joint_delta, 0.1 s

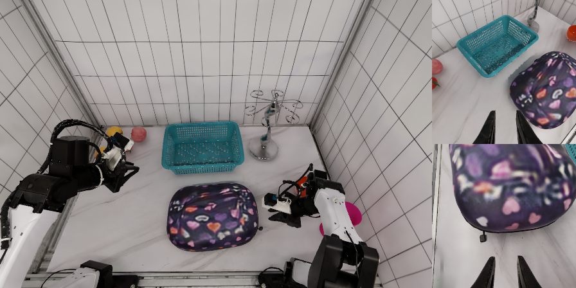R joints -17 73 48 -68 -39 -102, 198 -254 121, 13 63 -77, 99 -13 6, 24. L joints -13 59 76 -58 20 17, 260 190 324, 61 -48 -63, -62 -78 0, 21. Camera -125 -58 887, 64 0 -76, -1 -100 0

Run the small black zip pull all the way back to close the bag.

R507492531379563417502 L503501502497502505499
